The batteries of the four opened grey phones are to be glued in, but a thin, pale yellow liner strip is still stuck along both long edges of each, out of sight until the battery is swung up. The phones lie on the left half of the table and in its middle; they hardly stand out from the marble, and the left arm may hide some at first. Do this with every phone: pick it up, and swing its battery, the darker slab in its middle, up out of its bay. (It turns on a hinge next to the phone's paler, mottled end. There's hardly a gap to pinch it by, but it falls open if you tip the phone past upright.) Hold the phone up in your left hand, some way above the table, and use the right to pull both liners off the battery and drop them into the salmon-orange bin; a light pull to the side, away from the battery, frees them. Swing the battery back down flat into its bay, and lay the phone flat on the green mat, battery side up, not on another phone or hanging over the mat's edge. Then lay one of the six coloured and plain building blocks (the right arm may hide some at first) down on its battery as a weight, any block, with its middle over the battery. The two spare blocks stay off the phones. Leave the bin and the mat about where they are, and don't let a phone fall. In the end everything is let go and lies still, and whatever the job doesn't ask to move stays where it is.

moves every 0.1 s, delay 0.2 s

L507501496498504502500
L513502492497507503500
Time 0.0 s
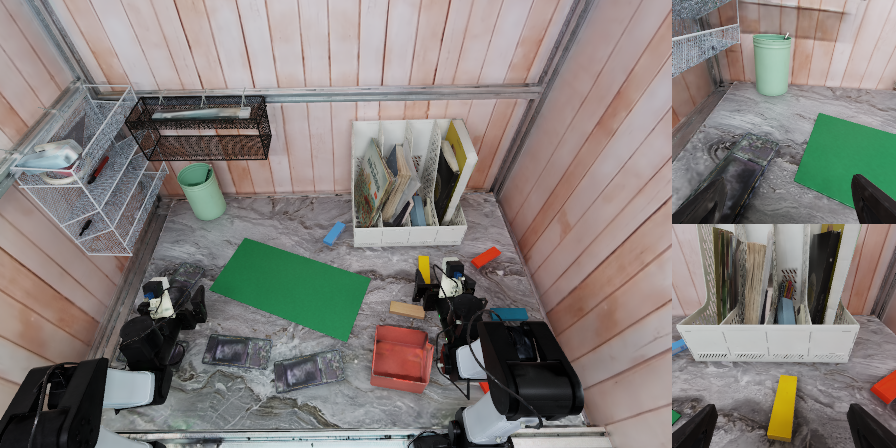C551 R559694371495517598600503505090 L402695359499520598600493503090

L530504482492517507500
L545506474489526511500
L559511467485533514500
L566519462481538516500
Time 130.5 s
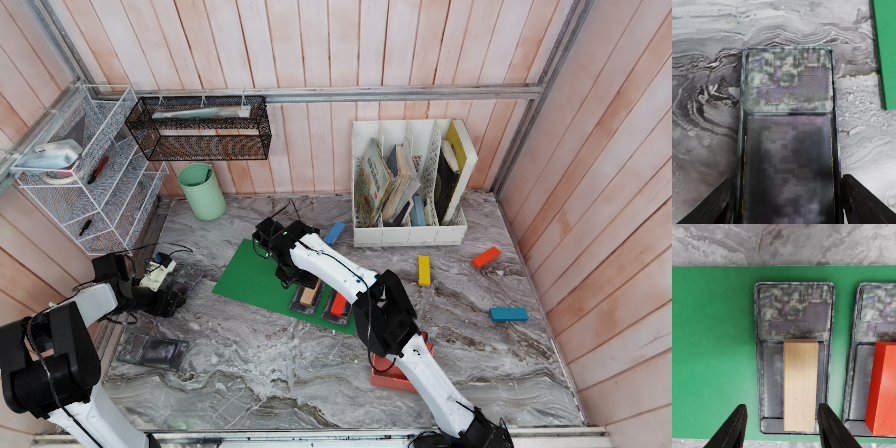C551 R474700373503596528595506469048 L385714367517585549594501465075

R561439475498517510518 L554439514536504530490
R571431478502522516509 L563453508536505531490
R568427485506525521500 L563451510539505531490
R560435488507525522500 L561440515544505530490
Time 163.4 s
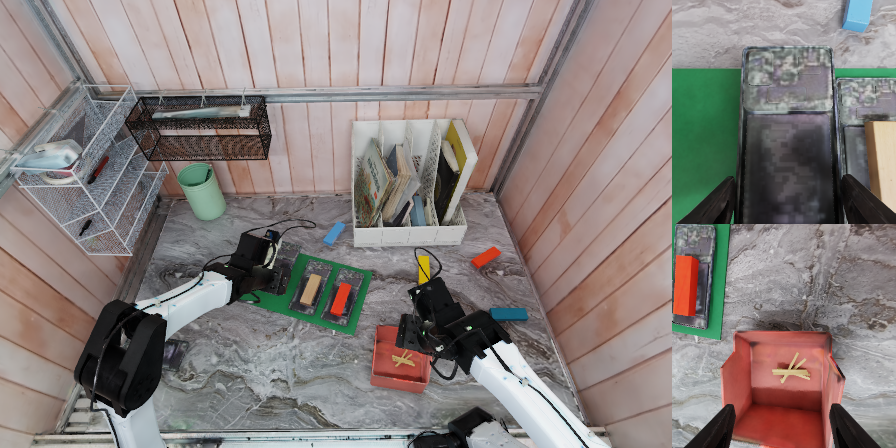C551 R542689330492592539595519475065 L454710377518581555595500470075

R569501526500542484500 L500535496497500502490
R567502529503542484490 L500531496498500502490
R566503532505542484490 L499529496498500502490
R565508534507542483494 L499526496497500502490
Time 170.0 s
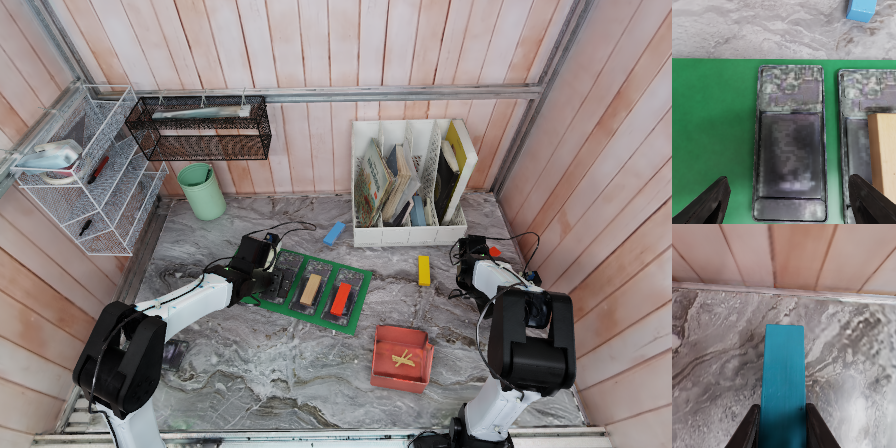C551 R595706354563577509514500401030 L452705374514581557597500477088

R420485511501478498490 L443506462496453501500
R421484513504480499490 L442504464498451501500
R421484515505481499490 L442499465501450500500
R421487514504482499490 L440497464502449501500
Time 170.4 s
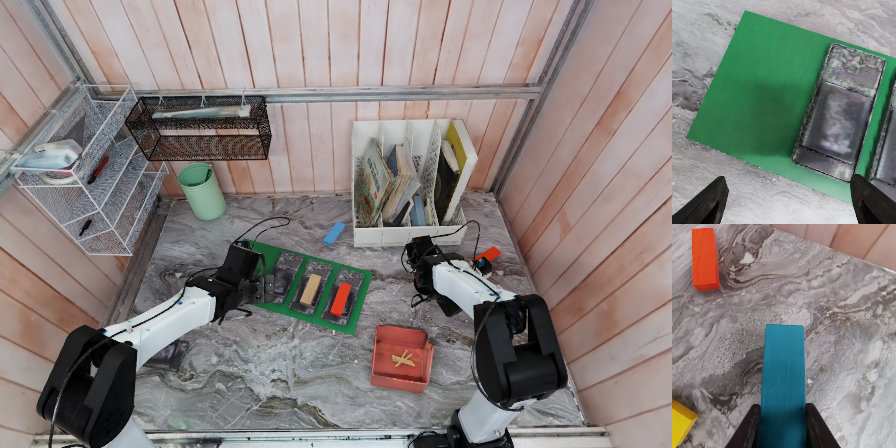C551 R567704357557578525544496410030 L437705362491584554599501515088

R420489513503481498490 L439497462501449501500
R420489513503481498490 L436498461501448502500
R420489513504481498490 L435500458500448502500
R420489513504480499490 L436502454500449503500
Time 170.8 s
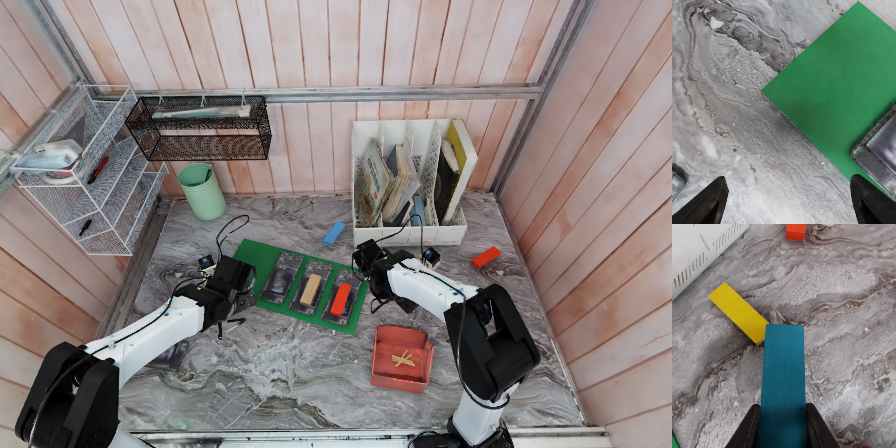C551 R539703362548579538565497424030 L422704353469583546582499557088

R420489513504480499490 L436507452499451503500
R418488514503479498490 L436511450499453504500
R416490514503477498490 L443513455499460504500
R416492513502476498490 L451512460499467504500
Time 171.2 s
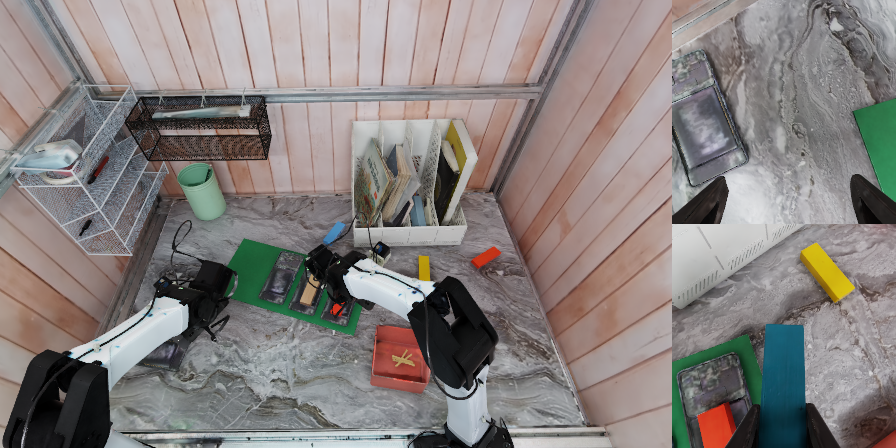C551 R512702366537578550580499440030 L404706341452584526546499589088

R417496511502475498490 L466506472500476504500
R416499511501474498490 L476502480500483504500
R417502511501474498490 L485499488499489504500
R417504510501474498490 L490499490498493504500
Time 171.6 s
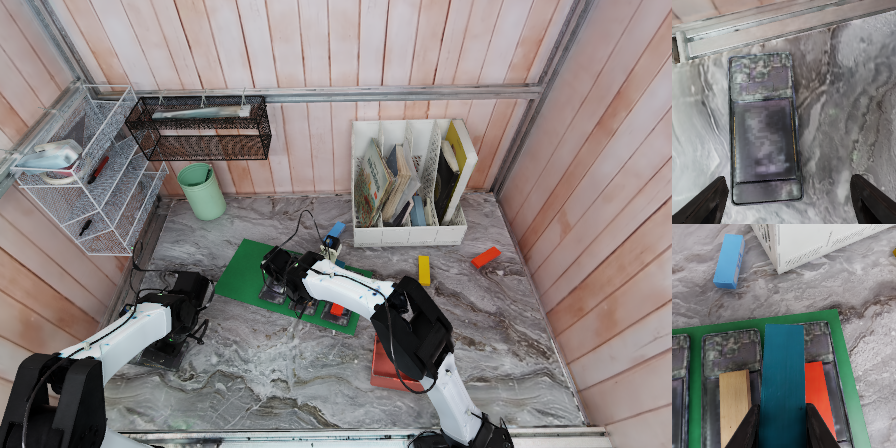C551 R485702370524578558593499462030 L392710332447584512521499598088

R429503508501477499490 L492498491498495504500
R439502506501480499490 L493498492497496504500
R458499503501485499490 L492498492497497504500
R469497502502489499490 L492498492497497504500
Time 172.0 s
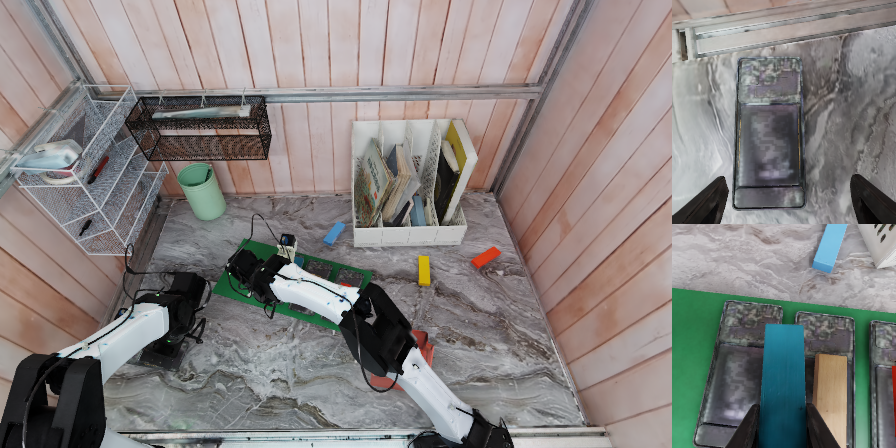C551 R462706373511578561599498485030 L392710332446584511517498598088

R482496499502493499490 L493498493497498503500
R488496499502496499490 L496499495498499502500
R491495499502497500490 L498500497
R491495499
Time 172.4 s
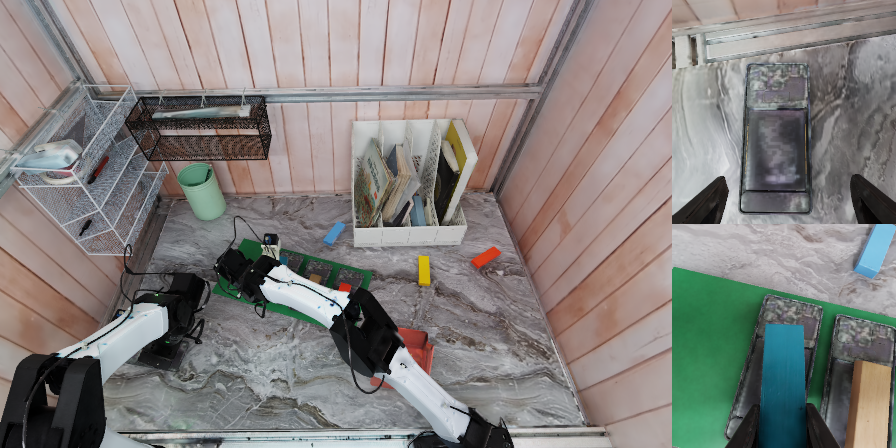C551 R457707374507578562600497493030 L390710330444582508515500599088

R491495499
R492495499
R492496499
R494497500
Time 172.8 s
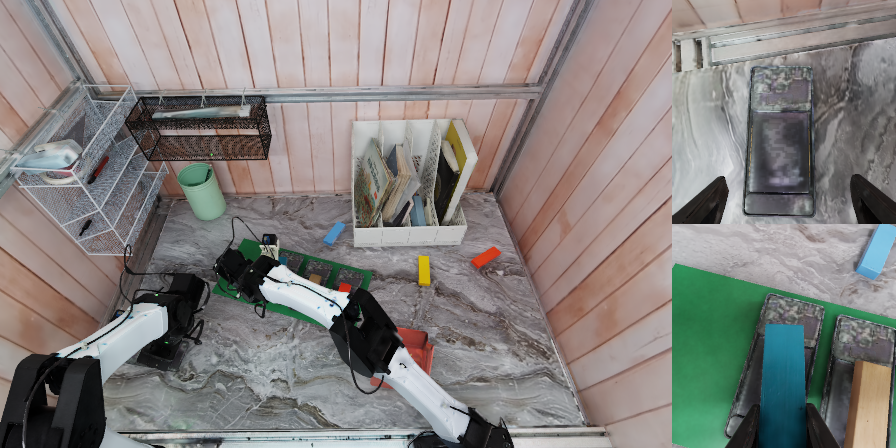C551 R456706374506578562600497494030 L390710330443582508515501599088

R496497502
R499498503
R501499503
R501499502
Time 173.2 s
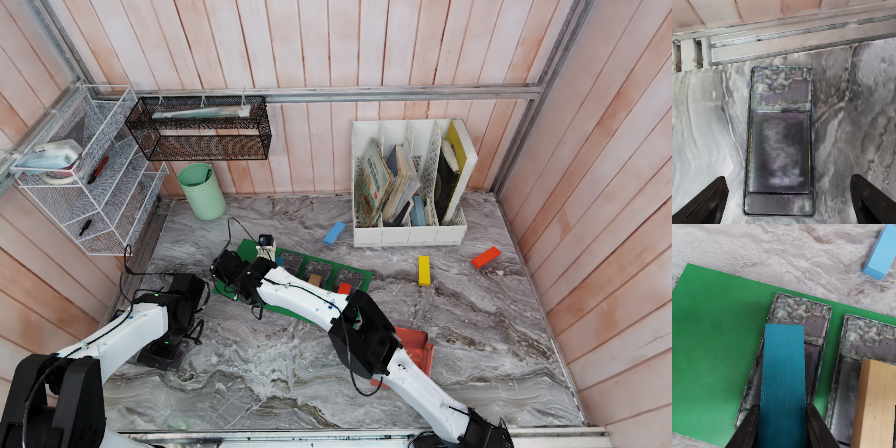C551 R454706373505578563600498495030 L390710330443582508515501599088

R502500502
R502500502
R503500501
R503500501
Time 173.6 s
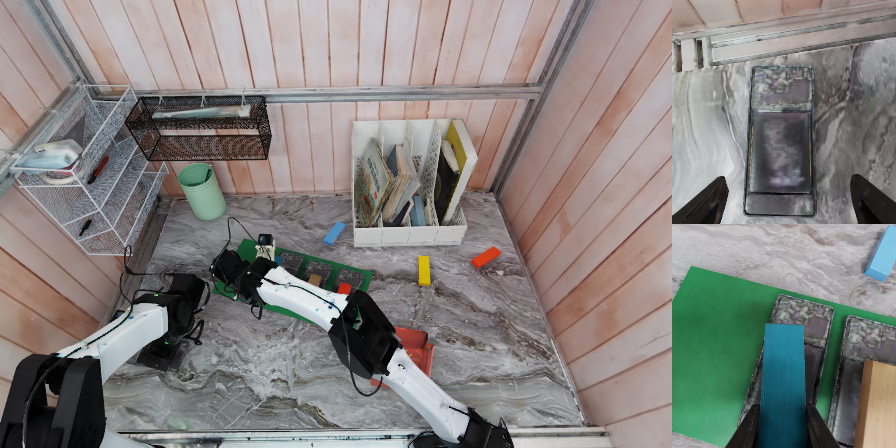C551 R454705374504577563600498495030 L390710330443582508515501599088

R502500501
R502501500
hold
hold
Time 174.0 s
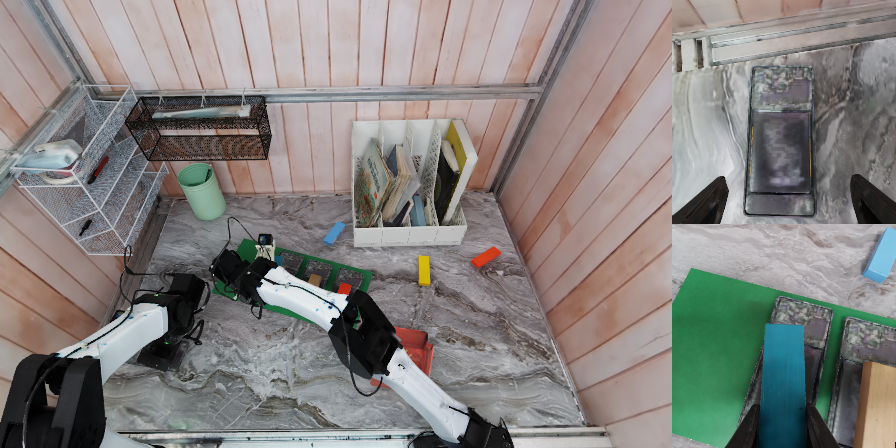C551 R454705374504577564600498495030 L390710330443582508515501599088

hold
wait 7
R500506501 L498508499
R500514502 L495515497
R500519503 L494520497499501500500
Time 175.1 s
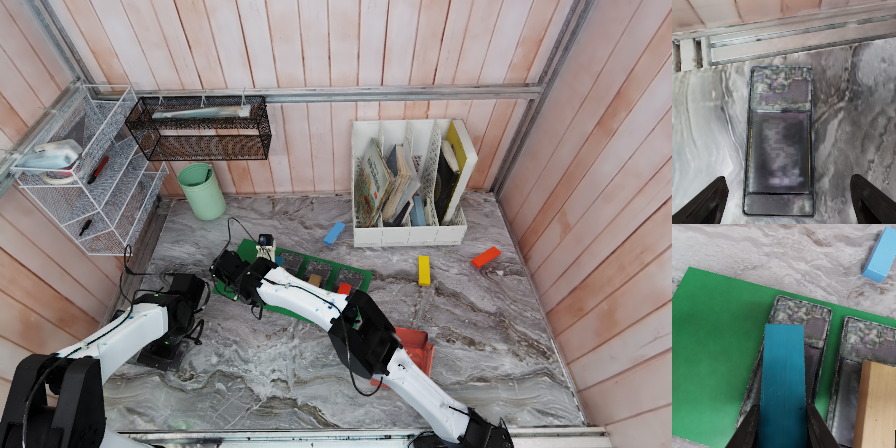C551 R454706374505577563600498495030 L389710330443582508515500599088

R498519503 L494521499
R496516503 L496519503
R495514504 L497516503501503500500
R495513504 L498513504501503500500
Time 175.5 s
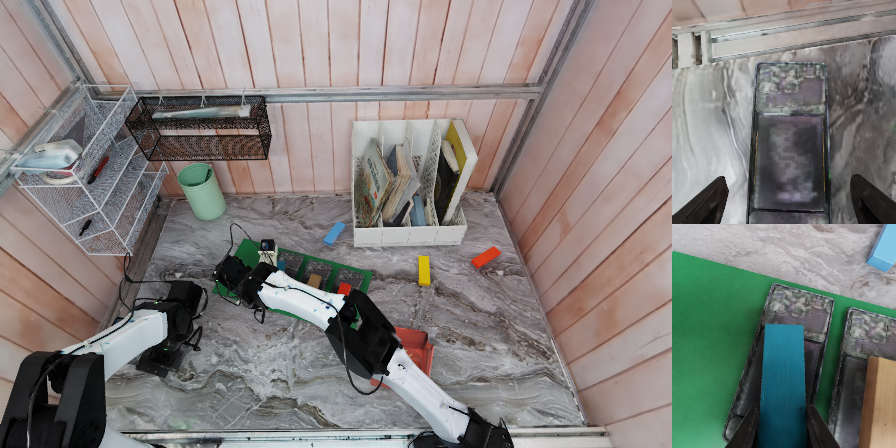C551 R455711373506578563600496495030 L387716327443582507514502599088

R496512503 L499511503
R497513502 L499510504
R498513502 L500511503
R498513502 L500512502
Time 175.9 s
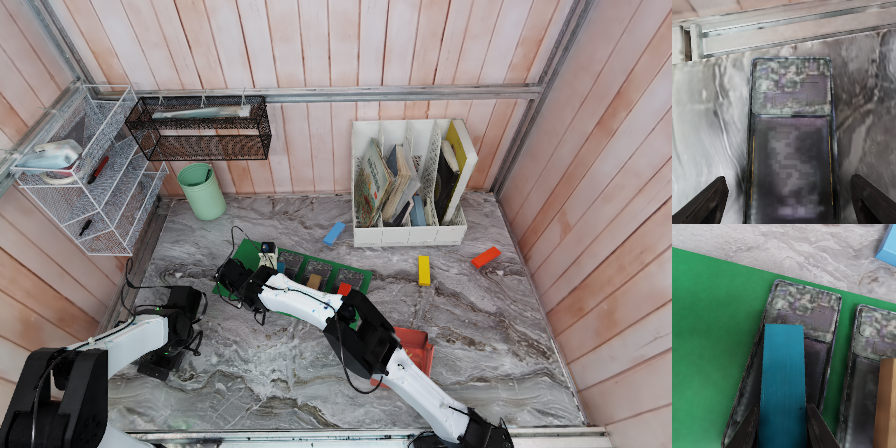C551 R454714374505577563600498495030 L387719328443582509516500599088

R498511502 L500510502
R498509502 L501507502
R498507502 L501504502
R499506502 L501504501
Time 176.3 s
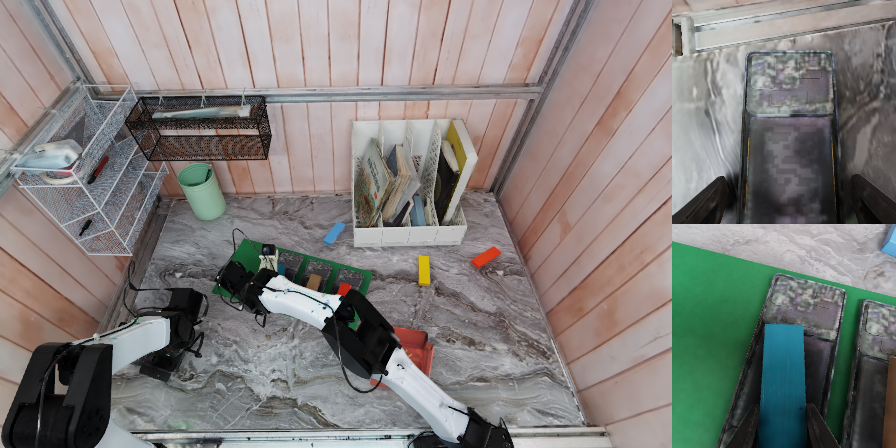C551 R454716374505577563600498495030 L387721328443582509516500599088

R499505502 L501504500
R500505501 L501504500
R500504501 L500503500
R500502501
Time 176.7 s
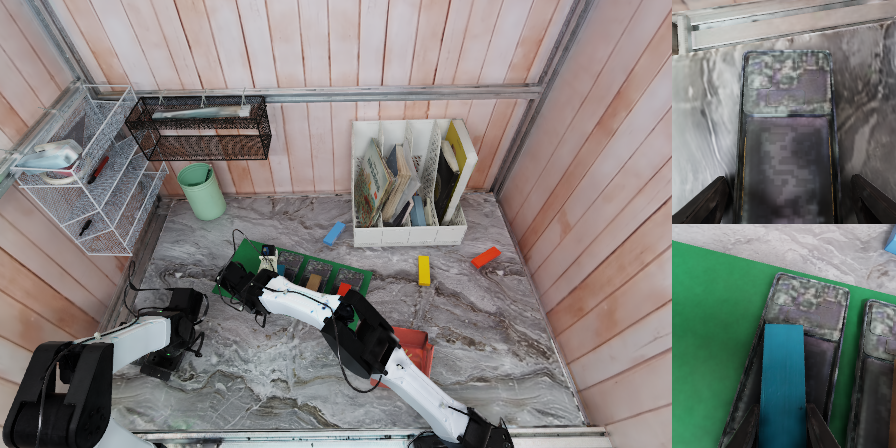C551 R454717374505577564600498495030 L387722328443582510516500599088

R500502500
R501502500
hold
hold
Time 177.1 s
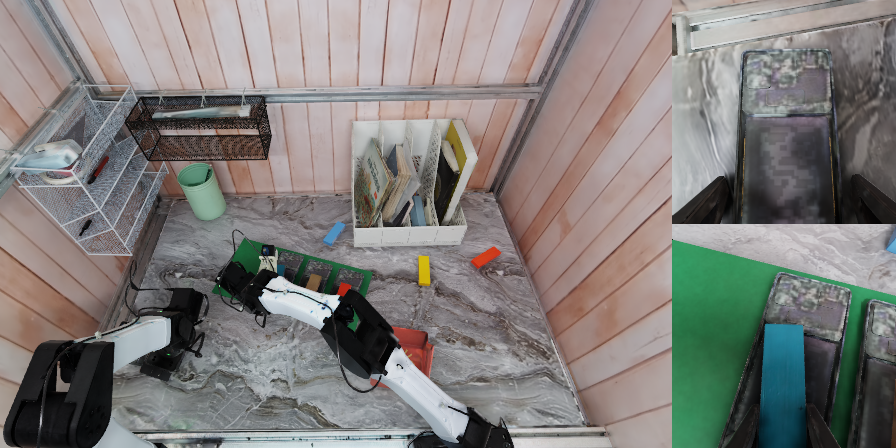C551 R454717374504577564600498496030 L387722328443582509517501599088

R500502500
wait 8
R500501500499499500521 L500501500500500499469
R500501500499499500521 L500501500500500499469
R500501500499500500516 L501501500500500499483
R498497498 L501501500500500499483
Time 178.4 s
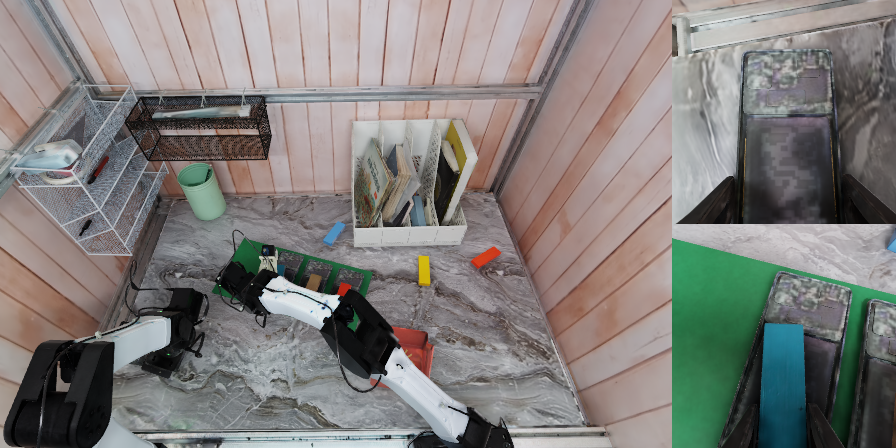C551 R454718374505577563600497496049 L386722328443581509517501598075

R498497498 L501501500500500499483
R499496499
R499488499 L502493486494498500490
R499479499 L503485473487497500490
R499455499 L506462481490499503490
R500434499 L509439493494501506490
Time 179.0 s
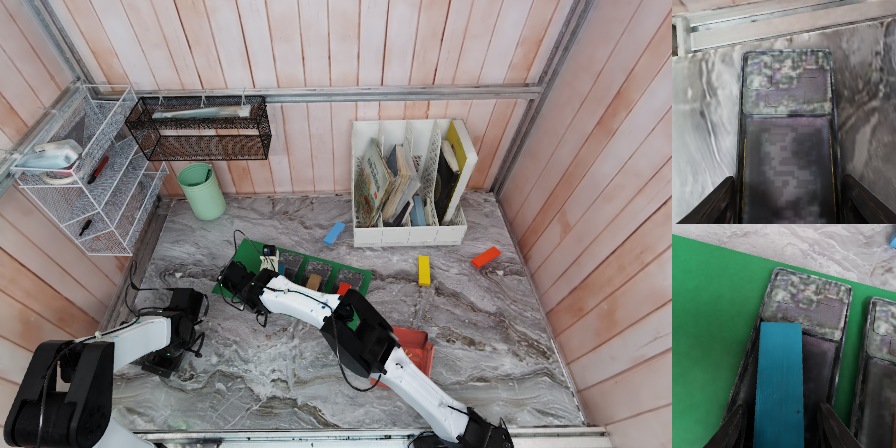C551 R454717374505578562600497496049 L387721327443582507517503599075

R513423496500504504500 L517427512500510512490
R528424491497507506500 L523424526504518518490
R554437482491514509517 L532440523500529525490
R568434480490520516517 L538454518495536531490
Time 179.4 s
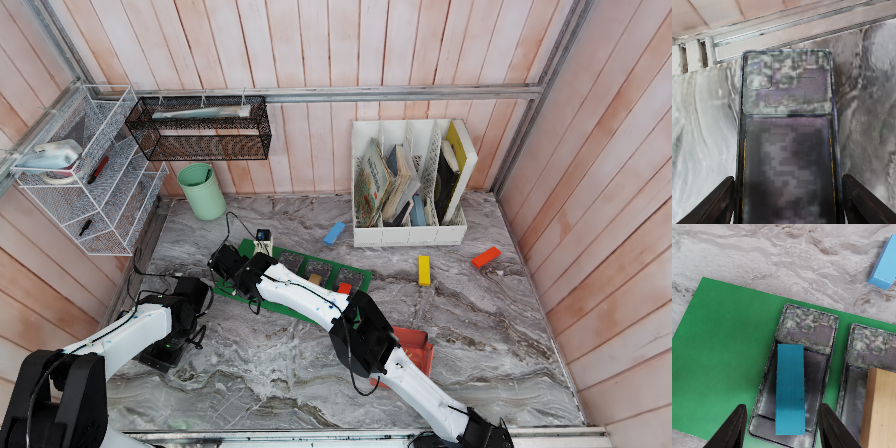C551 R454701375503579562600500495049 L394707330442581510526507596075

R578432477489525521510 L543462519492541534490
R577432477490527525500 L546464525493544536490
R575439475490528527500 L548464530495544537490
R574447472488527526500 L551462532497545537490
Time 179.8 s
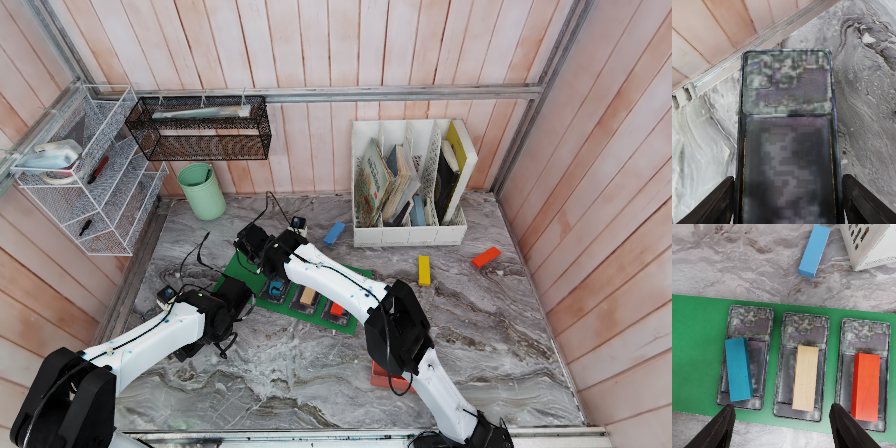C551 R478685370505586550595511472065 L411701335433568531560525576075

R572452470488526525500 L557459536501545537490
R570454470488525525500 L562456539504544537490
R562460470488522522500 L569450542509542537490
R554464472489519519500 L575446542513540536490
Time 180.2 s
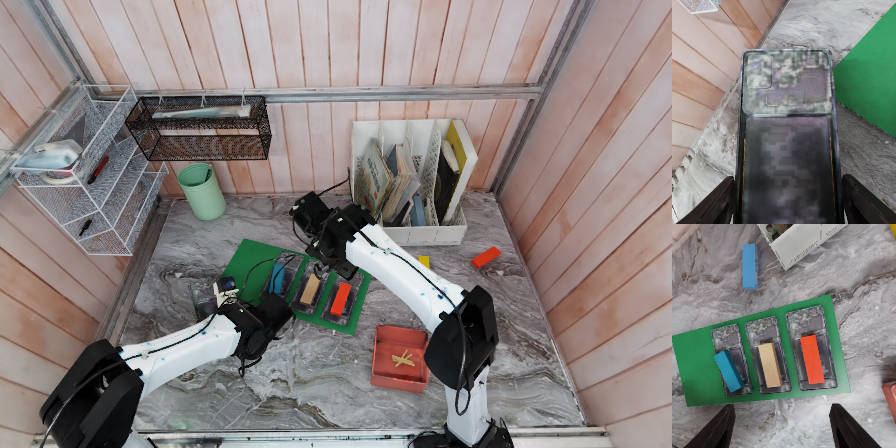C551 R502670365497592540578527444065 L430697342438553559578551537075

R537474474491514515500 L574440536519537535490
R525483475492510511500 L572435529523535534490
R509491478493505506500 L567443519525533538490
R500496480495503503500 L568448513526535541490
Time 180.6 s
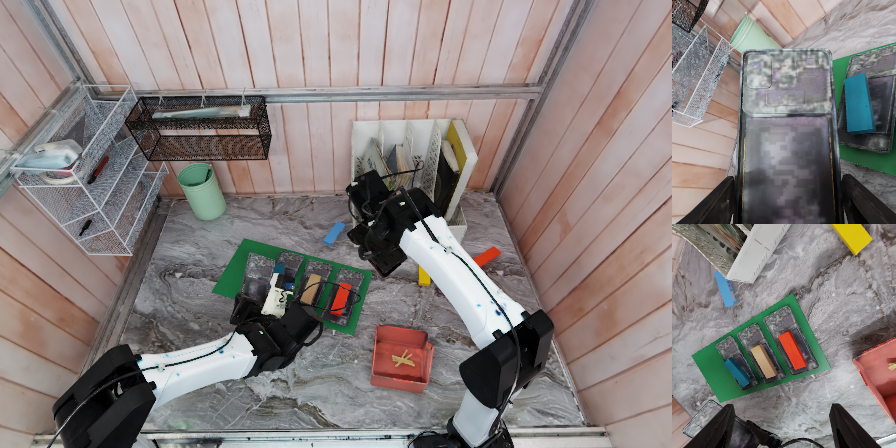C551 R518663360489594532561532427065 L451690351458533585568573505075

R495499483496501501500 L576461511527538547490
R493501486497501499500 L587471509528543553490
R491503487496500498500 L594475511529546554490
R491505489496500498500 L599474513531548553490
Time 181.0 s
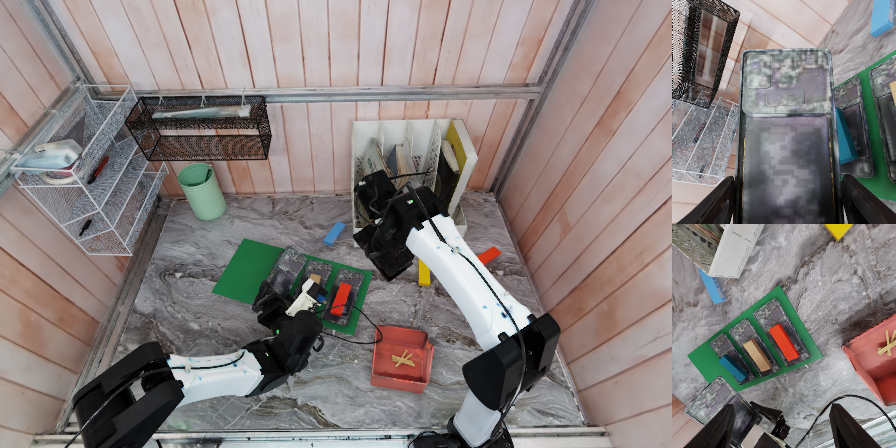C551 R518663357489596527559528424065 L464690356474517595543590495075

R492504491497501498500 L590468512532544544490
R493502491498501498500 L578459511532538533490
R494508493497501497500 L557445508529526516490
R495514497497501497500 L536435505525516501490
